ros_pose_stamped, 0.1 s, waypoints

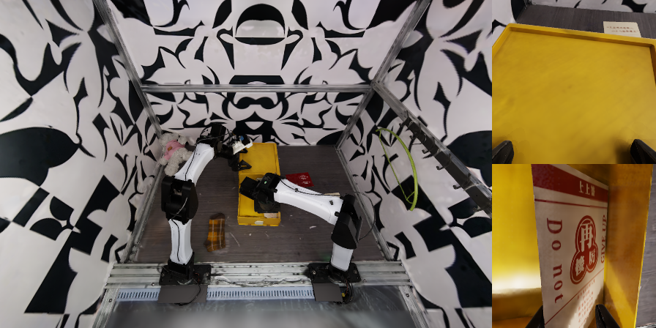R 228 -36 151, 23 -17 -96, -6 -99 16, 34. L 437 53 235, 13 -82 -55, -99 -15 -1, 89. Camera -127 76 894, 63 -2 -78, -1 -100 2
right_pose: {position: {x: 0.2285, y: -0.0355, z: 0.1512}, orientation: {x: 0.989, y: -0.021, z: 0.119, w: 0.082}}
right_gripper: {position: 0.0341}
left_pose: {position: {x: 0.4373, y: 0.0534, z: 0.2349}, orientation: {x: 0.666, y: -0.576, z: 0.362, w: 0.306}}
left_gripper: {position: 0.0894}

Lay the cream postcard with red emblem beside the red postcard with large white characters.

right_pose: {position: {x: 0.2331, y: -0.0507, z: 0.1709}, orientation: {x: 0.986, y: -0.026, z: 0.141, w: 0.089}}
right_gripper: {position: 0.0343}
left_pose: {position: {x: 0.4386, y: 0.0557, z: 0.2192}, orientation: {x: 0.680, y: -0.576, z: 0.343, w: 0.297}}
left_gripper: {position: 0.0896}
